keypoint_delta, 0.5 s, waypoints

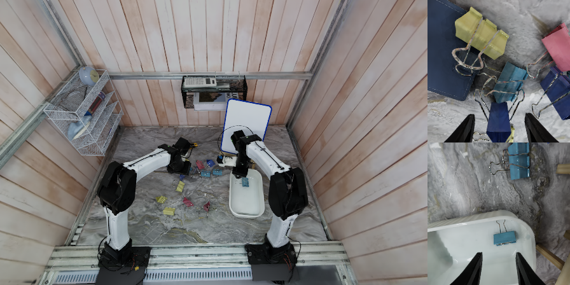R 123 787 447, -7 100 2, 26 0 96, 43. L -167 846 492, 4 97 22, 98 0 -19, 56. Camera 895, 0 78 63, 100 0 0

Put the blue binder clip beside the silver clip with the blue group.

R461508508459499539530499503 L499506498445500510555500490
